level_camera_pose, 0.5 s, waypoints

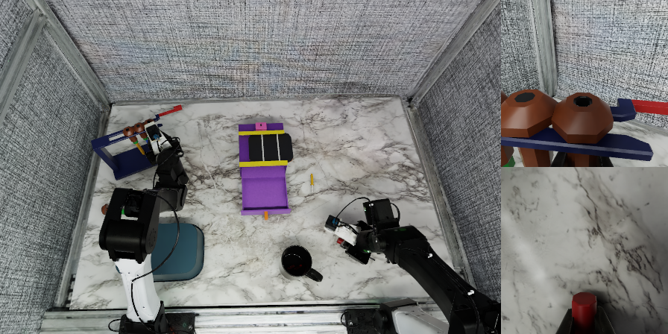R 278 899 185, -29 95 15, 49 1 87, 15. L -304 787 506, -50 1 87, 87 0 50, 20. Camera 914, 0 90 44, 100 0 0
R570725296471595515549501587015 L424697376450501587587500550020

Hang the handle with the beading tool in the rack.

R570722296471595515549501587000 L426696374451500587587499549031
